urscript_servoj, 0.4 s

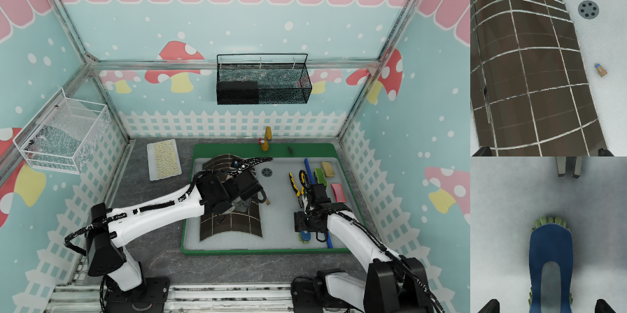R joints 9 68 35 -42 2 8, 223 -279 61, 26 0 -97, -1 -100 0, 68. L joints -63 95 89 -58 -27 -43, 251 -5 223, 58 -12 -81, -20 -98 0, 72. Camera -126 -7 878, 64 0 -77, 2 -100 2
servoj([0.1525, 1.1893, 0.6194, -0.7335, 0.0279, 0.1400]) # right
rq_move(69) # right
servoj([-1.0998, 1.6614, 1.5538, -1.0127, -0.4779, -0.7583]) # left
rq_move(58) # left

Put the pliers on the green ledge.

servoj([0.1431, 1.2456, 0.5564, -0.6183, 0.0198, 0.1318]) # right
rq_move(68) # right
